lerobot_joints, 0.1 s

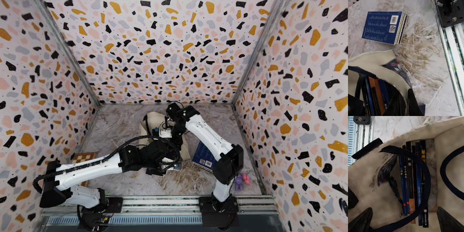R joints 36 102 103 -83 -23 -57, 243 -46 226, -12 39 -91, 99 11 -9, 91. L joints -67 83 71 -43 2 37, 141 -47 203, 19 -55 -81, -93 15 -33, 8. Camera -122 -67 895, 64 -1 -77, 0 -100 0
{"right_j1.pos": 35.9, "right_j2.pos": 102.2, "right_j3.pos": 103.3, "right_j4.pos": -83.4, "right_j5.pos": -22.8, "right_j6.pos": -56.9, "right_grip.pos": 99, "left_j1.pos": -67.0, "left_j2.pos": 82.6, "left_j3.pos": 71.5, "left_j4.pos": -43.2, "left_j5.pos": 2.2, "left_j6.pos": 36.6, "left_grip.pos": 9}

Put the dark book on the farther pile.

{"right_j1.pos": 37.5, "right_j2.pos": 103.6, "right_j3.pos": 101.1, "right_j4.pos": -78.7, "right_j5.pos": -16.6, "right_j6.pos": -57.9, "right_grip.pos": 100, "left_j1.pos": -67.0, "left_j2.pos": 82.8, "left_j3.pos": 71.4, "left_j4.pos": -43.4, "left_j5.pos": 2.6, "left_j6.pos": 36.4, "left_grip.pos": 0}
